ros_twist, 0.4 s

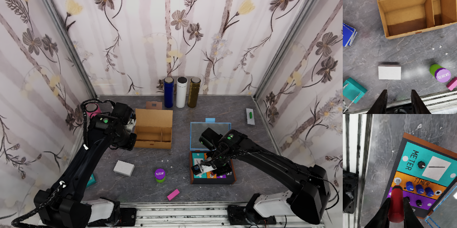R 159 -142 138, -4 2 -100, 95 31 -3, 20. L 250 238 211, 24 -6 -97, -26 -96 0, 35. Camera -116 62 882, 62 -2 -78, -1 -100 1

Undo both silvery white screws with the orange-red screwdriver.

right_twist: {linear: {x: -0.003, y: 0.002, z: 0.002}, angular: {x: 0.02, y: 0.00, z: 1.50}}
right_gripper: {position: 0.007}
left_twist: {linear: {x: 0.000, y: 0.000, z: 0.000}, angular: {x: 0.00, y: 0.00, z: 0.00}}
left_gripper: {position: 0.035}
